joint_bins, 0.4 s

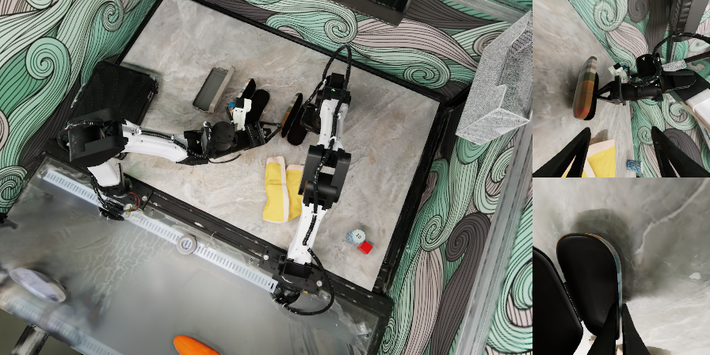R joints 12 135 110 -62 -13 13, 447 -168 19, 1 23 -97, -1 -97 -23, 6. L joints -52 105 50 39 -12 -73, 339 -76 145, 74 -62 -26, -3 -42 91, 75. Camera 6 -217 1010, 22 11 -97, 43 -90 0

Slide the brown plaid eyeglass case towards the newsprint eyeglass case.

129 128 128 128 128 129 2 128 128 128 128 128 128 209
